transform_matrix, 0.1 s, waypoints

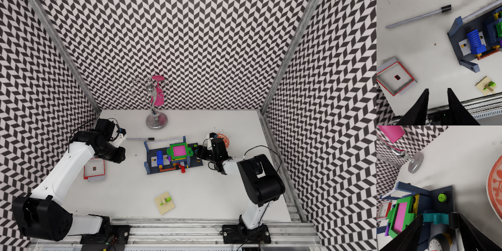R 392 -116 49, 63 54 -57, 13 -79 -60, 65. L 286 264 167, 25 -6 -97, -26 -97 0, 34. Camera -107 -60 880, 63 0 -77, 0 -100 -1
right matrix: 0.769 0.132 0.625 0.392 -0.302 -0.787 0.537 -0.116 0.563 -0.602 -0.566 0.049; gripper: 0.065
left matrix: 0.934 -0.258 0.246 0.286 -0.250 -0.966 -0.064 0.264 0.254 -0.002 -0.967 0.167; gripper: 0.034

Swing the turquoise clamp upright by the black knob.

right matrix: 0.768 0.123 0.629 0.394 -0.314 -0.782 0.538 -0.115 0.558 -0.611 -0.562 0.046; gripper: 0.064
left matrix: 0.935 -0.254 0.246 0.286 -0.246 -0.967 -0.065 0.264 0.255 0.000 -0.967 0.167
